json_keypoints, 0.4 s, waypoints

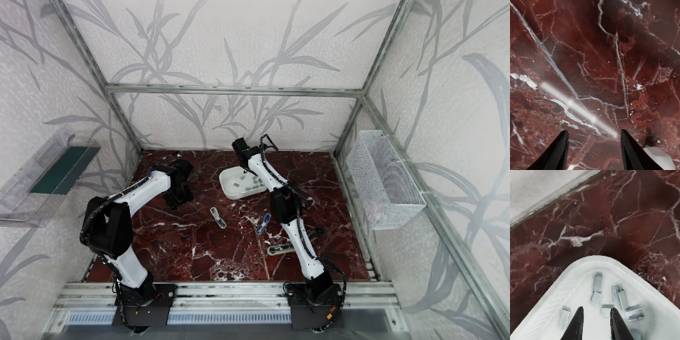R 539 -93 94, 50 -24 -83, -53 -85 -7, 23. L 327 230 96, 10 11 -99, 63 -78 -3, 50. Camera -130 -64 901, 63 -2 -78, -1 -100 3
{"right": {"points": [478.9, -64.2, 193.3, 550.8, -74.6, 95.3, 527.9, -111.4, 92.1]}, "left": {"points": [314.5, 216.6, 214.7, 348.7, 203.2, 95.2, 304.7, 257.4, 97.0]}}

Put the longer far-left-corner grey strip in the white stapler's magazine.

{"right": {"points": [490.3, -70.8, 169.2, 562.3, -86.9, 72.0, 537.4, -123.2, 69.6]}, "left": {"points": [314.9, 216.5, 214.9, 349.1, 203.0, 95.4, 304.8, 257.4, 97.2]}}
